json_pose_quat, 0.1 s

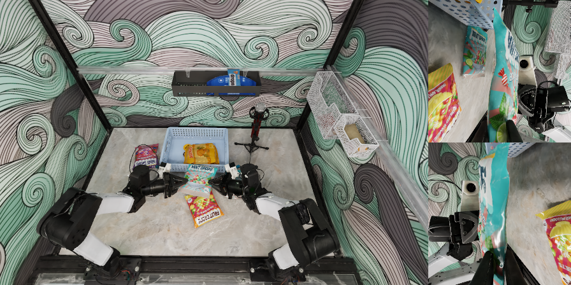R 295 -58 146, 32 89 -31, -14 -29 -95, 11. L 301 55 141, 31 -92 -23, 14 -20 97, 14. Camera -118 -74 912, 64 1 -77, 1 -100 0
{"right": {"position": [0.295, -0.058, 0.146], "rotation": [0.578, -0.796, 0.151, -0.091], "gripper": 0.011}, "left": {"position": [0.301, 0.055, 0.141], "rotation": [0.615, 0.770, 0.152, 0.080], "gripper": 0.014}}

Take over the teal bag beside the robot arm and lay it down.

{"right": {"position": [0.295, -0.057, 0.149], "rotation": [0.582, -0.794, 0.147, -0.095], "gripper": 0.000}, "left": {"position": [0.304, 0.053, 0.145], "rotation": [0.619, 0.767, 0.149, 0.083], "gripper": 0.000}}
